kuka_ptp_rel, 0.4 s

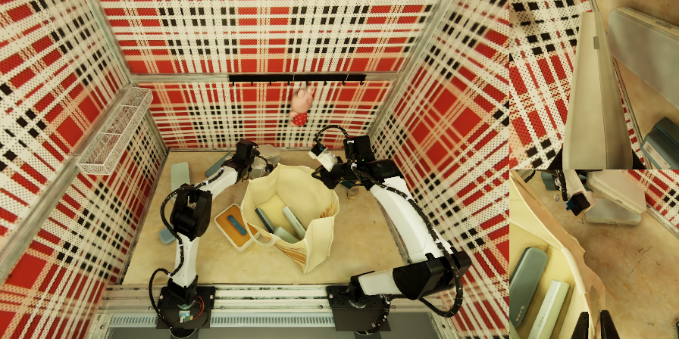R joints 13 82 89 -57 -21 -30, 346 -166 294, 50 48 -72, 74 -67 7, 9. L joints -25 121 95 -3 -6 98, 562 61 173, 82 -29 -49, -39 35 -85, 31. Camera -118 57 886, 63 0 -77, 0 -100 -1

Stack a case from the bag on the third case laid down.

R: GRIP(0.0)
L: PTP_REL {A1 -0.21, A2 2.41, A3 0.96, A4 1.27, A5 -0.51, A6 0.12}
L: GRIP(0.0)
